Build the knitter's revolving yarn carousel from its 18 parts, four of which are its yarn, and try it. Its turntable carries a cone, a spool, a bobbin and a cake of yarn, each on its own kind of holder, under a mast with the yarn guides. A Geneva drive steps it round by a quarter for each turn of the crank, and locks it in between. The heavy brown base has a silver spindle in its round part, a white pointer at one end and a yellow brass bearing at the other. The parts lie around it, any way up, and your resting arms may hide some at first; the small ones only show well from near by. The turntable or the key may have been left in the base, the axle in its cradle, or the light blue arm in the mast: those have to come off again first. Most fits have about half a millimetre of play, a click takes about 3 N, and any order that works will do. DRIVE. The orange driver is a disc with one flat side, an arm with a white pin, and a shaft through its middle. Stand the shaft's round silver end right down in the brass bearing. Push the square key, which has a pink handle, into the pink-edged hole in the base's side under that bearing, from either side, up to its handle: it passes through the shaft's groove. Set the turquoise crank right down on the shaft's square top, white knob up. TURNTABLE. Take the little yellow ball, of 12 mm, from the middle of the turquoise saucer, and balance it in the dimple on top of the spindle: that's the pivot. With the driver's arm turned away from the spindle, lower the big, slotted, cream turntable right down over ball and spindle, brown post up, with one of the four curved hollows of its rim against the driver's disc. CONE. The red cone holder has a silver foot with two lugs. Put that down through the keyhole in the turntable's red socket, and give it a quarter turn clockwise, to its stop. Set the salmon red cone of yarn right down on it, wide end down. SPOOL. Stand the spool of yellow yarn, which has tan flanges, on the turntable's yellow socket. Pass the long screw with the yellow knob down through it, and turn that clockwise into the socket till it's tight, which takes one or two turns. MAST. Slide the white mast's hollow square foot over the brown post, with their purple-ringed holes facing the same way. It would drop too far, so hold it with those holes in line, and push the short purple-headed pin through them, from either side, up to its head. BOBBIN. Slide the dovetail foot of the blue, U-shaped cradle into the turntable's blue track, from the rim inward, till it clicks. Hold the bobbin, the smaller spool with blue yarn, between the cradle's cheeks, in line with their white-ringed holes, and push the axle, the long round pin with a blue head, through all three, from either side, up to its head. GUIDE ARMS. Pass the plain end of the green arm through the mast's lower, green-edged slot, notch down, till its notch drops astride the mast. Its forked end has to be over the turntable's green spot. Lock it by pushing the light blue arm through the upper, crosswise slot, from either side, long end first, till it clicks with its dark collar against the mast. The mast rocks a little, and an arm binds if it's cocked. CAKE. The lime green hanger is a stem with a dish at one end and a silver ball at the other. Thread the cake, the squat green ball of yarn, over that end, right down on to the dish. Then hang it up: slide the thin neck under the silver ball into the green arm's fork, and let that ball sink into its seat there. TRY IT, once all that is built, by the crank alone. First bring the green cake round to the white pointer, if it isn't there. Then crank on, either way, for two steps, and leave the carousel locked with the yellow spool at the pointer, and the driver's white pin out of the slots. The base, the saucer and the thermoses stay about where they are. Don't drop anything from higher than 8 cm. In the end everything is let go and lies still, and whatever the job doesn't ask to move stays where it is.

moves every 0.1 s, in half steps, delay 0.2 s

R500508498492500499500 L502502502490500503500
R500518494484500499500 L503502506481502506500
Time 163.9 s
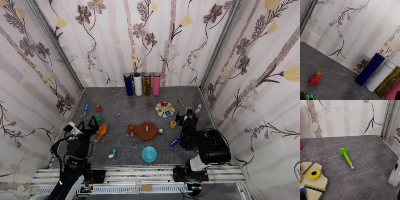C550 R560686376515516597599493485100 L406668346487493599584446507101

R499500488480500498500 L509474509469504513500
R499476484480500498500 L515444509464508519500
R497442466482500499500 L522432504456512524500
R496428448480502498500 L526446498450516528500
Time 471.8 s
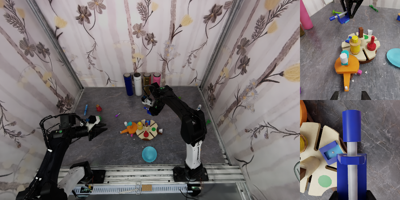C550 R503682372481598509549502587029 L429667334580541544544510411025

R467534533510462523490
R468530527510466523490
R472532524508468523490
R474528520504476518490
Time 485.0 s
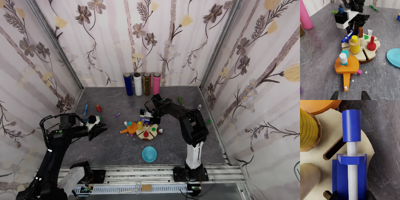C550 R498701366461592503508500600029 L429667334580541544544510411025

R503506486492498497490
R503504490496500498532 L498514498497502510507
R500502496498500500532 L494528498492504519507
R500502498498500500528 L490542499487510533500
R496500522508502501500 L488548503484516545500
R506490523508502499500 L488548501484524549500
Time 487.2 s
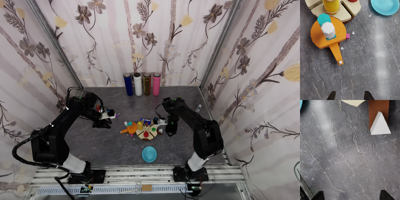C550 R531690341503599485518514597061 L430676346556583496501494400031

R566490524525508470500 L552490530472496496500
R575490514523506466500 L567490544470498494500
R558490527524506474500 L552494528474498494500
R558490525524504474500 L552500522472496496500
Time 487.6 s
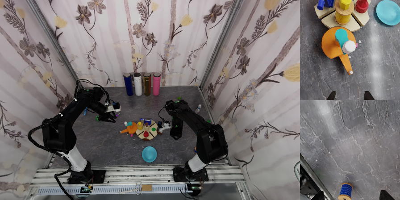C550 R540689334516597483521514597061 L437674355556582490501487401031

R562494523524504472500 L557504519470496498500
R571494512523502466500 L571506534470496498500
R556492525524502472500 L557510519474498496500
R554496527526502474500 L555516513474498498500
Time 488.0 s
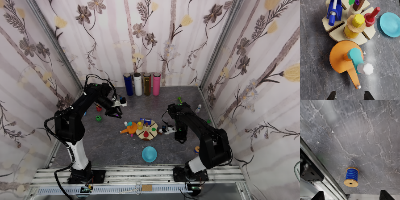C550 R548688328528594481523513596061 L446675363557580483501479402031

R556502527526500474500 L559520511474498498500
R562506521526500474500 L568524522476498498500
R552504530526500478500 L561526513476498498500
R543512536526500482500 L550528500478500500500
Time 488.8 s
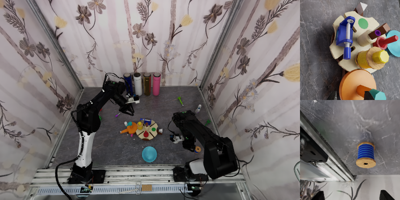C550 R562691317545586477526512596061 L463682371558577472499467406031

R521516556531496493500 L526520496488500499500
R519514558529496492500 L524518496488500499500
R519514558529498494500 L522516496490500499500
R517514558529498494500 L522514496490500499500
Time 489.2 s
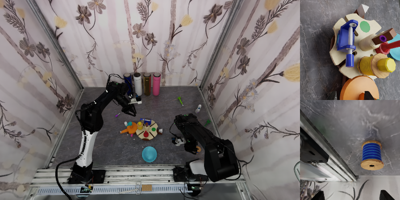C550 R565693315547585476526512596061 L466685371557576470498464407031

R517514556529498494500 L522516496490500499500
R515510559529498494500 L518514496490500499500
R513506561529498494500 L512510495490500499500
R511504563531498495500 L508508495492500499500
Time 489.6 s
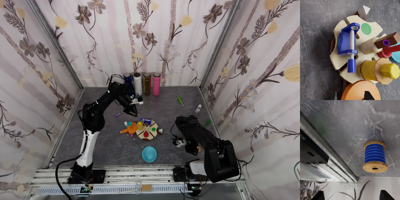C550 R566695314547585475527513596061 L468686372557576469498463407031

R511502563529496494500 L507506493492500499500
R509502563529498494500 L507506491490500499500
R509502563529498494500 L507506491490500499500
R507502559527498494500 L507506491492500499500
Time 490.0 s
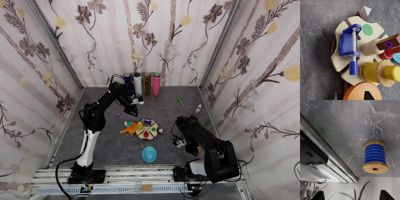C550 R567696314547585476527512596061 L469687372557576468498463407031

R504502552524498498500 L505504492494500500500
R498502542520498500500 L500500494
R497502532514500501500
R497502518508500501500
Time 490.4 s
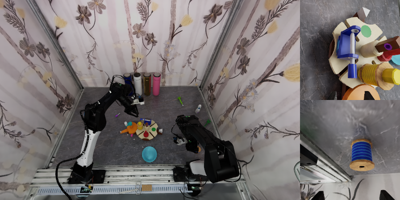C550 R568696318550585483526504596061 L470687371558575466498460408031

R497502508
hold
hold
R498502496
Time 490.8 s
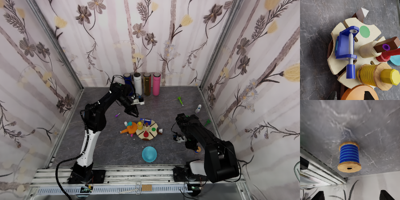C550 R568696322550586488526499597061 L470687371558574466498460409031

R498502496
hold
hold
hold
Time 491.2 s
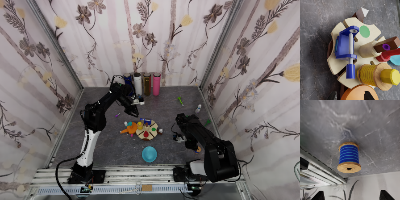C550 R568696322550586487526499597061 L470687371558574466498459409031

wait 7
L510510495
L517518491
L521520490
L522506496504502498500
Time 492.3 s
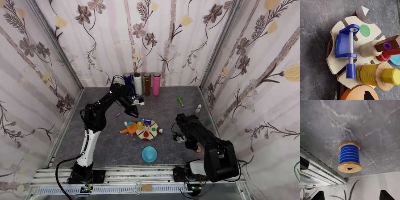C550 R568696321550586487526500597061 L470689370557574464498458409031

L520496500508500497500
L518492503508500497500
L516496501506498497500
L516492501506498497500
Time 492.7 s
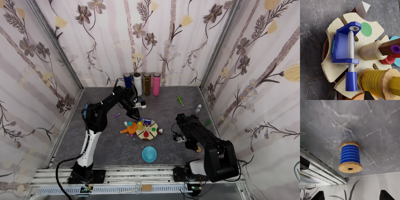C550 R568696321550586487526500597061 L472694368556574462497456410031

L516492497506498497500
L516486499506498497500
L514480503508498497500
L509472507508498495500
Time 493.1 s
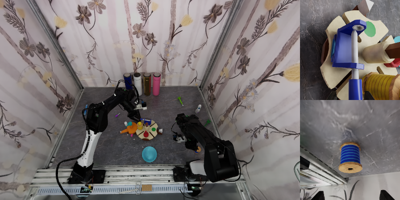C550 R568696321550586487526500597061 L474697367555574462497456410031

L507470507508498497500
L506470504508498497500
L504470504506498497500
L504470504508498497500
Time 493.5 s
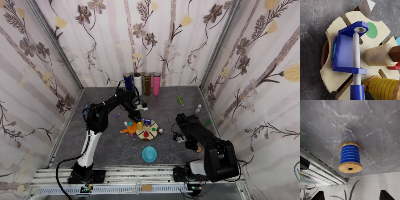C550 R568696321550586487526500597061 L475698367556574462498456410031

L504472504506500497500
L504480502
L502492502
hold
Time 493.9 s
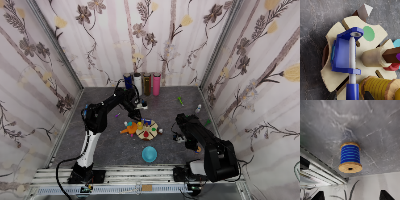C550 R568696321550586487526500597061 L475695367557574465498459409031

hold
hold
hold
L500504498
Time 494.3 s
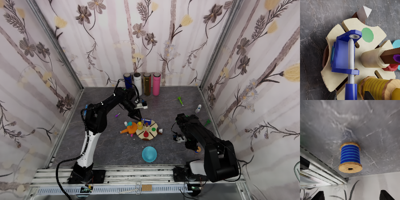C550 R568696321550586487526500597061 L475694368557574465497459409031

L500506498
L500506500
L500506500500500500469
L500506500500500500469
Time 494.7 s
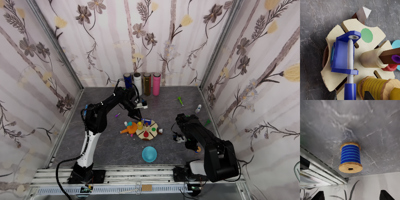C550 R568696321550586487526500597061 L475693368557574465497459409031

L500506500500500500486
L500506500500500500489
L500506500500500500489
L500506500500500500489
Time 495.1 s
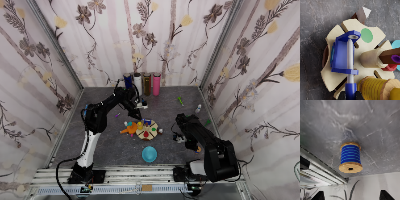C550 R568696321550586487526500597061 L475693368557574465497459409012

L500506500
L500506498
L498502500499504490490
L496496500500508480490
L492498501498508476490
L488502501496506478490
L488504501494504481490
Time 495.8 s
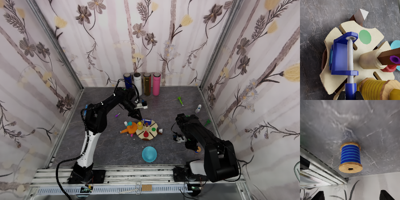C550 R568696321550586487526500597061 L476693367559572464493461408012

L486504501493502487490
L482504500493500493490
L478504500492498497490
L474504500492498499490
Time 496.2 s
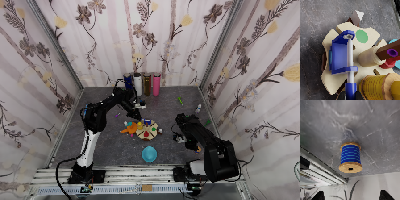C550 R568696321550586487526500597061 L474694368563568463488462409012

L474504502492498499490
L476504500494498500490
L476504498494498500490
L474504498494498501490
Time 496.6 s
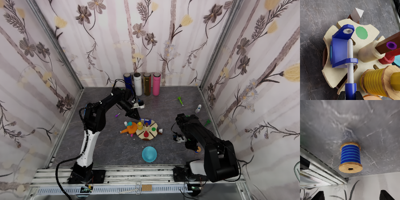C550 R568696321550586487526500597061 L472694369564567463487461409012

L476502500494498500490
L474500500
L472500498
L474500498494500501490
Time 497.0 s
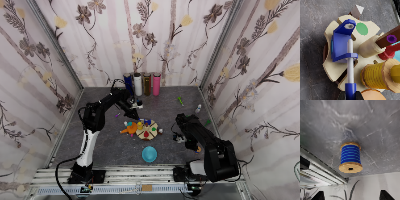C550 R568696321550586487526500597061 L470695369565567463488461409012

L474500498494500501490
L474500498494500501490
L476500498
L474502500
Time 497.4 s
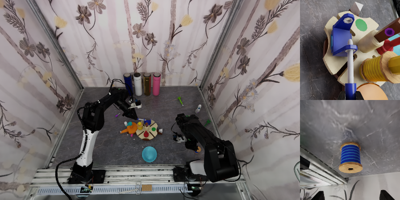C550 R568696321550586487526500597061 L467695369565566462487461409012

L472502500496498504490
L474502500496498504490
L472504500494498503490
L470502499496498504490
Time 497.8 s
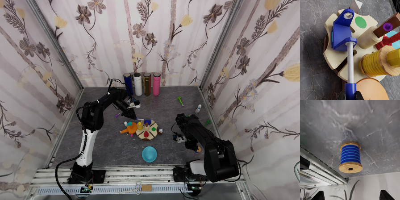C550 R568696321550586487526500597061 L465695369565566462487461409012

L472502500494498503490
L478502498494498503490
L482502495494500505490
L486502495496500506490
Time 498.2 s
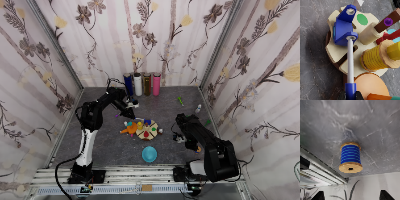C550 R568696321550586487526500597061 L463695370566566463488461409012

L488502495496500506490
L488504495496500504490
L488504497
L490504499
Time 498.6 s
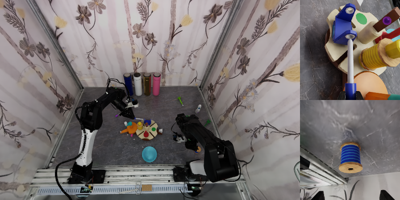C550 R568696321550586487526500597061 L462695370566565463488460409012

L492504499
L496504500
hold
hold
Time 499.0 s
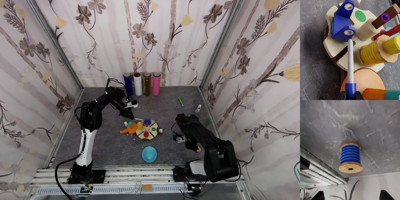C550 R568696321550586487526500597061 L461694369565566462489459410012

hold
hold
hold
hold
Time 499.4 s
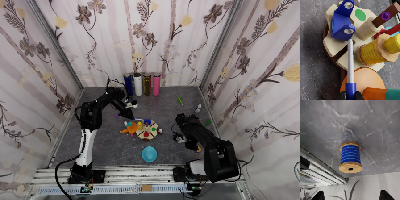C550 R568696321550586487526500597061 L461695369565566462489458410012

hold
R512520497
R523536494
R529544494
R524534506504496498500
R519526516508494499500
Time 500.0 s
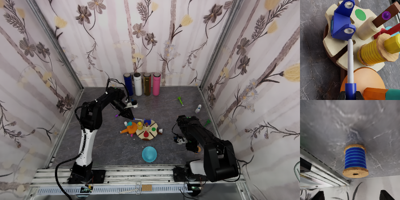C550 R570700319549585483528503596061 L461695369565566461489458410012

R517522517508494499500
R517520513508494499500
R515516513506494497500
R515514513506494497500
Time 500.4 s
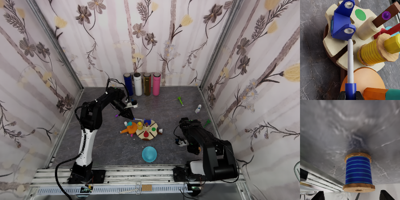C550 R572705318549586483528503596061 L461695369565566461489458410012

R515512513506496497500
R515514511506496497500
R513512511504496498500
R511506513504496498500
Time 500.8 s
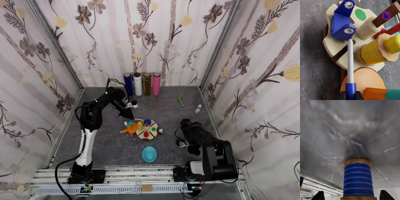C550 R574707317549586484527502596061 L461695369565566461489458410012

R509502513
R505500510
R505498508
R505498508
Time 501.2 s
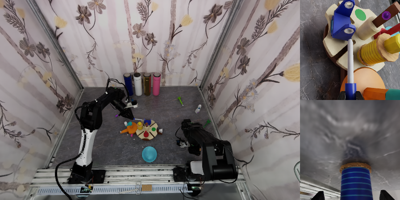C550 R575709318549586485527501596061 L461695369565566461489458410012

R505498508
R505498506
R504498504
R502498504
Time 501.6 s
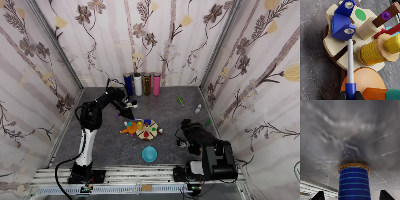C550 R575709318549586486526501597061 L461695369565566462489459410012

hold
hold
hold
R500500502500500500460
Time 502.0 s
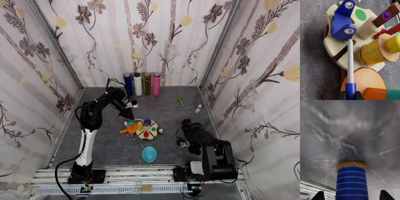C550 R576709319550586487526500597061 L461695370565566462489459410012

R500500502500500500460
R500500502500500500460
R500500500500500500465
R500500500500500500465
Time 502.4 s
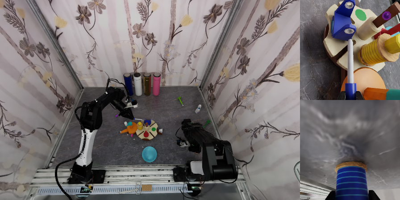C550 R576709319550586487526500597036 L461695370565566462489459410012

R500500500500500500465
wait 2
R497486494496500502490
R495472488492502503490
R475448506499504514490
R456430526506506525490
R440430543513508533490
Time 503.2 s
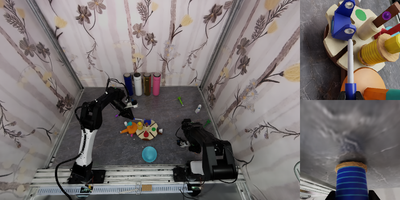C550 R575707319550586485526502597036 L461695370565566462489459410012

R432440543515510537490
R431454536513510537490
R429458536511508539490
R426458542511506539490
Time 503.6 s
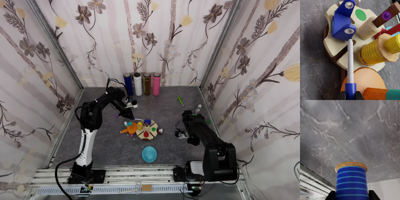C550 R569696328538592493528496596036 L461695370565566462489459410012

R424458546513506541490
R411446555516506548490
R399434562518506552490
R388422567519504558490
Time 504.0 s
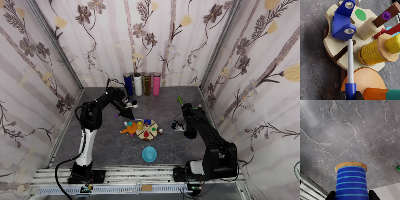C550 R561689336523597500530493595036 L461695370565566462489459410012

R382416564519502560490
R381420558517500562490
R377424556517496564490
R383448552515496559490
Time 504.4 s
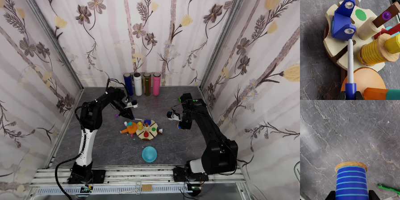C550 R547677347500599512533489594036 L461695370565566462489459410012

R387466555515494557490
R401478552514494551490
R403488558516492551490
R401492562518492552490
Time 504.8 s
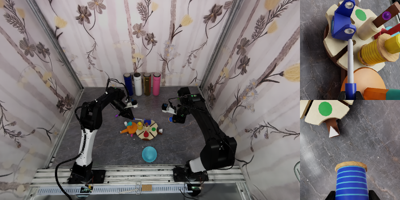C550 R534671354477596517533491594036 L461695370565566462489459410012

R405496558518490548490
R401506554516488551490
R397508552518486554490
R410502543516486548490
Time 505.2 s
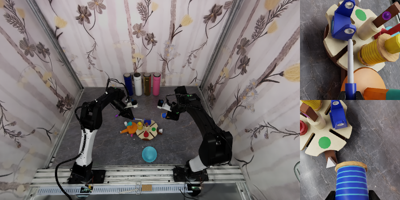C550 R523672361459589521531492595036 L461695370565566462489459410012

R406500538516484551490
R401496536517480556490
R400508524513478557490
R407510512512476553490
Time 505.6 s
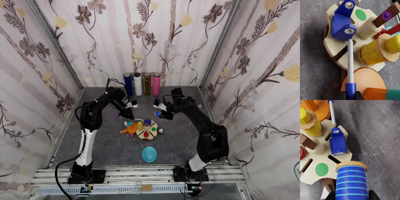C550 R513677366443579522527493596036 L461695370565566462489459410012

R425500508510480545490
R442494503509484537490
R452492502509486533490
R458498497506488527490
